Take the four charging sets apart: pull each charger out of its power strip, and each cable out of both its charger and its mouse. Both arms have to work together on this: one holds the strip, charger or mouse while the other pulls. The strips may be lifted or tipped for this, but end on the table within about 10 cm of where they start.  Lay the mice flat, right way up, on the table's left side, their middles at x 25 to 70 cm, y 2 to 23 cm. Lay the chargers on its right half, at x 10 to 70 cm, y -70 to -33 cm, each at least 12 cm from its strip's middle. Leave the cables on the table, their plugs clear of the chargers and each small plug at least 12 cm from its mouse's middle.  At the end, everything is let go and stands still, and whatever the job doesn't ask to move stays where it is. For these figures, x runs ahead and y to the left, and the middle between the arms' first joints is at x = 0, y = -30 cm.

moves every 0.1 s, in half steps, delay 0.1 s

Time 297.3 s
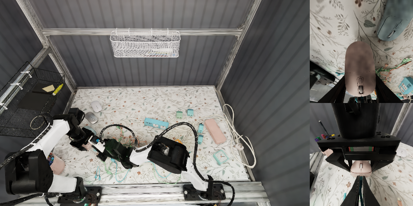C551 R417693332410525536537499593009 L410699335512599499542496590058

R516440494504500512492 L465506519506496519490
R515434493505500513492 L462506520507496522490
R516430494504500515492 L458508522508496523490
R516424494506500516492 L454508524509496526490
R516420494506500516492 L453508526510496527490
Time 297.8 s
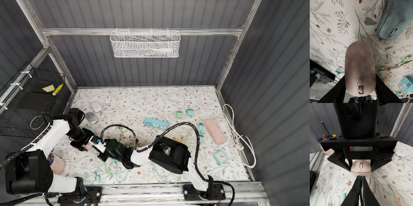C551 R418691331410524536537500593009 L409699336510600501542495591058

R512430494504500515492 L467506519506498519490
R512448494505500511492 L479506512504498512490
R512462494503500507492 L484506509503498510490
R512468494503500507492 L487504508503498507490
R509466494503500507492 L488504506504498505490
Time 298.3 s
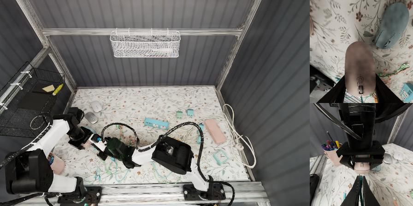C551 R419686331409521536537500593009 L406700337504600503542496591058

R509464494503500507492 L491504506
R505464496503500507492 L492504504
R504472498503500507492 L494504501
R503488500 L497504498
R501506498 L498504496
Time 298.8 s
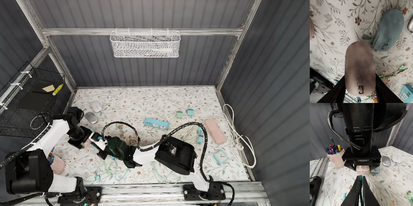C551 R420680331408516536537500593009 L404700339502600505541495591058

R500510500 L501504496
R500508500 L502504494
R499508502 L502502494
R500508500 L502502497
R500508500
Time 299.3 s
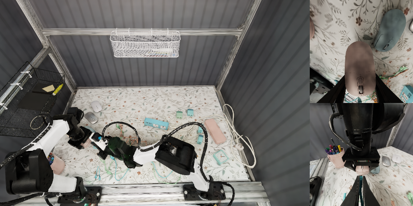C551 R420681331408516536537500593009 L404700338502600504541495591058

R500508500
R500508500
R500508500
R500508500
R504534498494500484492 L478506507504502515490
R510562497489500470492 L455514512511502530490
R513588495484500457492 L435518520516502543490
R517598493481500450492 L424516525522502549490
R517600493480500449492 L417510535525504554490
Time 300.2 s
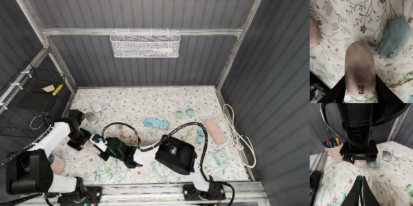C551 R422690330412532535536499593009 L398705338487599507541499591058

R516594494481502450492 L414508540527504556490
R513590495480502455492 L421510540525504552490
R516594494480502455492 L429512538523504548490
R518590495483502461492 L449522535519504535490
R516580494485502465492 L464532531516504523490
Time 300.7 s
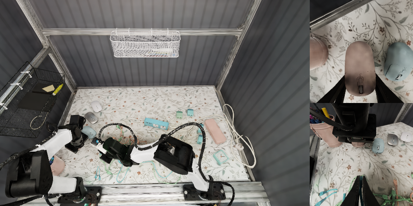C551 R424704329422555531536498593009 L387711340462591517542501591058

R511570495489502478492 L476536527510502514490
R504560498491502484492 L483534525508502510490
R503542500494502491534 L486524524509502509490
R500526500495502494534 L486520520507502507490
R499512502495502497525 L490514515504502505490
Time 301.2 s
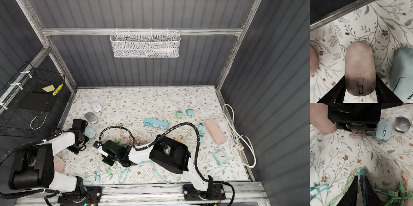C551 R426713328428563529535498593040 L385717342458589520542500591058

R497510500 L493510510
R497510500 L497508505499504502517
R497510500 L499508502497504500517
R499508502 L497508500497504500516
R499508502 L499506502
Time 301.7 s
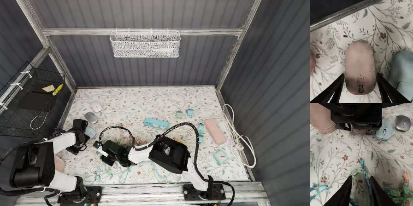C551 R426713328428563529536499593041 L384718343457588521542499591074

R500504500 L499504502
hold
R510472497
R516442494
R521414490
